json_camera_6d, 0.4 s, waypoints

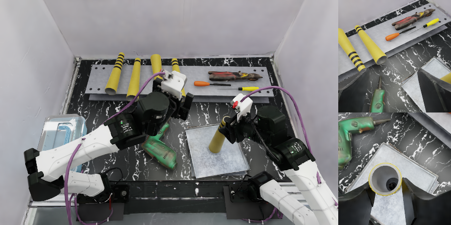R 202 49 791, -59 -30 75, 73 -58 35, 36. L 32 -56 717, 48 -64 60, 87 44 -23, 72. Camera 940, -1 -51 -86
{"right": {"position": [0.202, 0.049, 0.791], "rotation": [-0.330, -0.755, -0.566, 0.735, -0.582, 0.348], "gripper": 0.036}, "left": {"position": [0.032, -0.056, 0.717], "rotation": [0.121, -0.632, -0.765, 0.867, 0.443, -0.228], "gripper": 0.072}}

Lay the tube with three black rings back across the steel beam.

{"right": {"position": [0.188, 0.007, 0.747], "rotation": [-0.245, -0.857, -0.454, 0.734, -0.470, 0.491], "gripper": 0.000}, "left": {"position": [0.032, -0.056, 0.717], "rotation": [0.120, -0.632, -0.766, 0.867, 0.442, -0.229], "gripper": 0.073}}
